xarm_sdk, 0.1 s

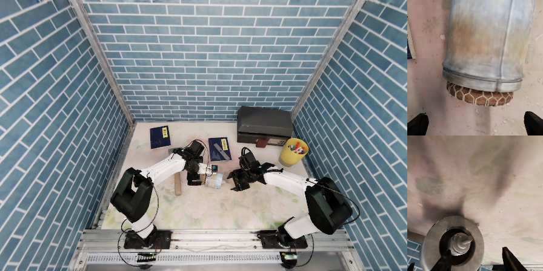R 245 -87 64, 11 51 -85, -91 -29 -30, 52. L 284 76 89, 14 -31 -94, -98 6 -16, 94. Camera -119 65 897, 64 -1 -77, -1 -100 1
right.set_servo_cartesian([244.8, -86.9, 63.5, -160.8, 25.8, -63.7])
right.set_gripper_position(469)
left.set_servo_cartesian([283.8, 75.6, 89.3, -170.1, -17.3, -96.7])
left.set_gripper_position(847)

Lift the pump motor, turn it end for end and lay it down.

right.set_servo_cartesian([264.5, -88.6, 85.1, -153.5, 27.8, -52.1])
right.set_gripper_position(466)
left.set_servo_cartesian([276.4, 75.6, 95.3, -170.3, -18.1, -82.4])
left.set_gripper_position(850)
